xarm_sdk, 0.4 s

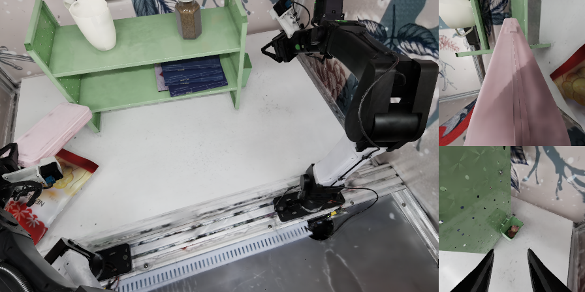R 427 -324 224, 71 43 -55, 51 -86 -1, 50. L 254 369 226, 96 -12 -26, -25 9 -96, 28. Camera -126 7 714, 47 -15 -87, -29 -96 0
right.set_servo_cartesian([427.2, -323.7, 223.9, -179.4, -56.4, 30.1])
right.set_gripper_position(465)
left.set_servo_cartesian([254.0, 368.7, 226.4, -104.9, 3.5, -98.2])
left.set_gripper_position(262)

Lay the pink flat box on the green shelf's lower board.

right.set_gripper_position(463)
left.set_servo_cartesian([270.2, 294.3, 217.9, -99.5, 0.1, -105.5])
left.set_gripper_position(143)
